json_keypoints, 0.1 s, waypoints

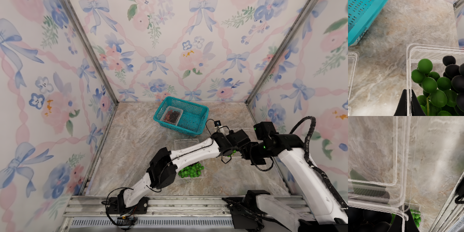R 194 -286 167, 17 11 -98, -98 -5 -18, 2. L 291 -192 159, 62 -25 -75, 3 -94 34, 4. Camera -49 74 797, 63 0 -78, 0 -100 0
{"right": {"points": [173.3, -298.7, 284.1, 204.4, -285.3, 168.4, 183.0, -286.3, 164.6]}, "left": {"points": [217.2, -161.7, 249.1, 291.4, -203.0, 163.5, 290.7, -180.6, 155.4]}}

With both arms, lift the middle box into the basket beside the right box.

{"right": {"points": [197.1, -280.8, 296.7, 222.5, -261.0, 180.6, 202.7, -261.8, 177.9]}, "left": {"points": [239.5, -137.2, 271.6, 309.7, -175.8, 181.7, 309.1, -156.9, 175.3]}}
